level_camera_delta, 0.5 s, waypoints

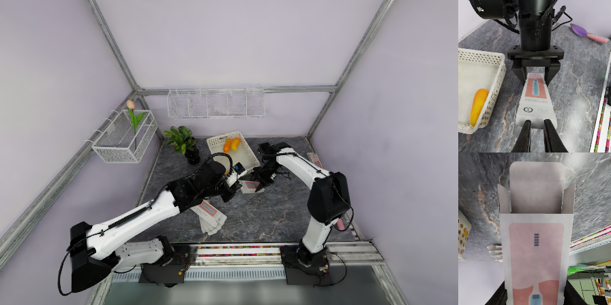R 121 657 321, -47 84 -28, 49 -2 -87, 47. L 34 544 272, 70 61 39, 49 -1 -87, 12. Camera 791, 0 77 64, 100 0 0

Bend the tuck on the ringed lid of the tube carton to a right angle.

R500500499500500500489 L502509504498500502499
